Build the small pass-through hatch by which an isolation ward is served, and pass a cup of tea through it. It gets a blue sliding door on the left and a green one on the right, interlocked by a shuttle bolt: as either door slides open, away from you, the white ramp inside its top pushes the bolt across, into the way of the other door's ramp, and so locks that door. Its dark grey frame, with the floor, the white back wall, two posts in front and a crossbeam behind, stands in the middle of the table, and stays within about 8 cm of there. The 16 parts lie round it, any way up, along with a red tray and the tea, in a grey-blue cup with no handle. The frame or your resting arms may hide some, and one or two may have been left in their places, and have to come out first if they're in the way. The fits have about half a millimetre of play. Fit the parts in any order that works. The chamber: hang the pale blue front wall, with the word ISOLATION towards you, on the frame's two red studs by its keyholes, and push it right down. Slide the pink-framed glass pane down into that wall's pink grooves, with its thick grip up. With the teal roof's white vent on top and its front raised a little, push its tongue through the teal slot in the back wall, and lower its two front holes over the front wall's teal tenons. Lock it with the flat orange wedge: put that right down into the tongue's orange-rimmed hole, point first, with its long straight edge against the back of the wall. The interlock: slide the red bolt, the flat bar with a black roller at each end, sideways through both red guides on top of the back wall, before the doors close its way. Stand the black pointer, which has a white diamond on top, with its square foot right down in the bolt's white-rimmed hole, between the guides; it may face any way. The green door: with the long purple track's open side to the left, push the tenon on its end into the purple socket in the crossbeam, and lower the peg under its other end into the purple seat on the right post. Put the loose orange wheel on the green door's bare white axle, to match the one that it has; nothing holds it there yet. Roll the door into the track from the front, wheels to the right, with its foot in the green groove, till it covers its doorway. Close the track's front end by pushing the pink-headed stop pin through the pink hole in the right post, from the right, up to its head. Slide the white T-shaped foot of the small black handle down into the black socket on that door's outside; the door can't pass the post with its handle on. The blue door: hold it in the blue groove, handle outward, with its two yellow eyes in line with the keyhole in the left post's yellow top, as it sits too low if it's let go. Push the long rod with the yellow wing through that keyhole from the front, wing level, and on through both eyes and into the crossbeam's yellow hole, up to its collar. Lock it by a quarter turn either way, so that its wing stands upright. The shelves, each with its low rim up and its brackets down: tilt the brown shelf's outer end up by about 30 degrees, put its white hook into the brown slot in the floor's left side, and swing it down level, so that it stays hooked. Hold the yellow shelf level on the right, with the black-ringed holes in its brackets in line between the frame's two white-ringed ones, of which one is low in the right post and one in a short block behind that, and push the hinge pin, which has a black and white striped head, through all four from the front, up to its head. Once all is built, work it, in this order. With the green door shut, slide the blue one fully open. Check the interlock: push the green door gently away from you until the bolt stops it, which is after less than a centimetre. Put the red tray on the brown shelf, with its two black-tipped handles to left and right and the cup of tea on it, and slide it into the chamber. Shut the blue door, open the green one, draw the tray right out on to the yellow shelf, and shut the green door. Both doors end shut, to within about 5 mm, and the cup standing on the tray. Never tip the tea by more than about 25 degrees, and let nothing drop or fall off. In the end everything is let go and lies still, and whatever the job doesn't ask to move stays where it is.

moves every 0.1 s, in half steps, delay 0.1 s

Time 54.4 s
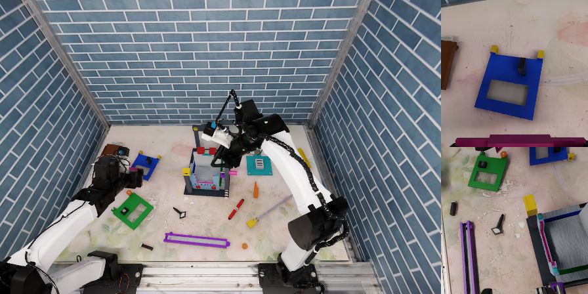C551 R491645353436577503525516595037 L414677367500555584598515491081

R471476504518490501500 L568410524543518507490
R479480507516494502500 L568410520542516505490
R486484508512496501500 L567410518544514504490
R492486510510500502500 L550422514538510502490
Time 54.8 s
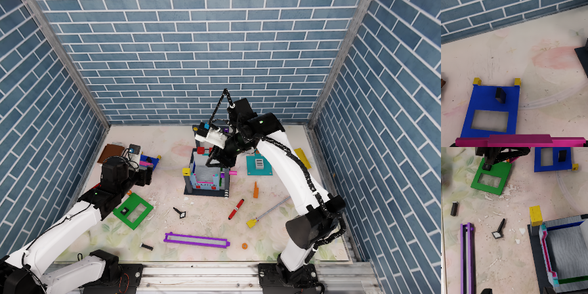C551 R489644352437577504522513597037 L424671369507545589596520482081

R492486510510500502500 L536428512535506500490
R493488510510500502500 L531438510530504499490
R493486510510500502500 L531444506528504498490
R493488508508500503500 L533448505526504499490
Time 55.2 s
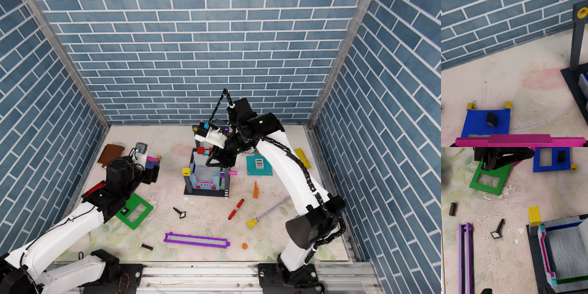C551 R489643353437577505522512597037 L431665369512534593595524479081

R494488505507500501500 L527452506523502498490
R497492503 L524456505523502496490
R499494503 L522460505521500497490
L520462504518500496490
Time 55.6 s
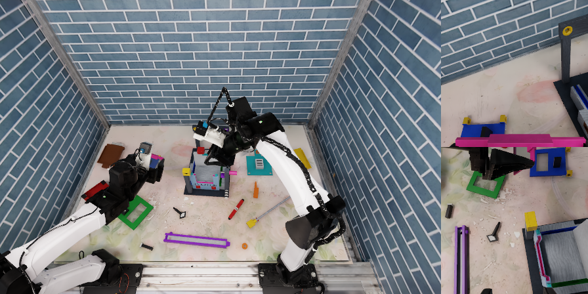C551 R488642354436577507522509597037 L435663369514529595594525478081

L517464503518500496490
L515464504518500496490
L517464503518500496490
L519466503516500497490
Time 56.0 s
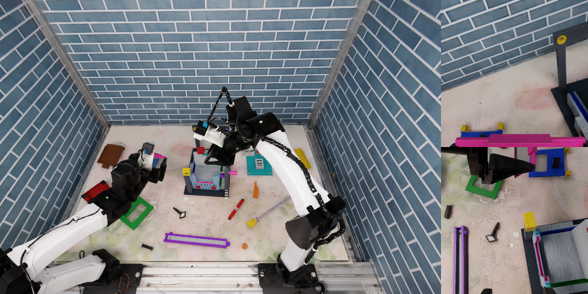C551 R488642354436577508522509597037 L438661369515526595594526478081

L512470503514500496490
L505472502514498496490
L502472504511498495490
L501474502511498495490
